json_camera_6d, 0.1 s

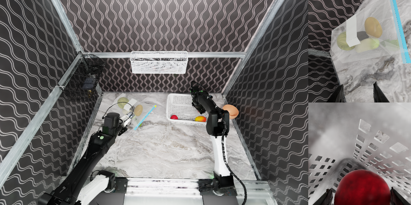R 380 51 1042, 45 38 80, 45 68 -58, 74. L -199 109 778, 2 -25 97, 63 76 18, 40. Camera 884, -1 -64 -77
{"right": {"position": [0.380, 0.051, 1.042], "rotation": [0.769, -0.624, -0.139, 0.449, 0.682, -0.577], "gripper": 0.074}, "left": {"position": [-0.199, 0.109, 0.778], "rotation": [0.776, -0.607, -0.171, 0.630, 0.756, 0.177], "gripper": 0.040}}

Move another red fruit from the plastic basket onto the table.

{"right": {"position": [0.379, 0.059, 1.048], "rotation": [0.770, -0.625, -0.127, 0.450, 0.673, -0.587], "gripper": 0.065}, "left": {"position": [-0.199, 0.108, 0.778], "rotation": [0.776, -0.607, -0.171, 0.630, 0.756, 0.177], "gripper": 0.040}}
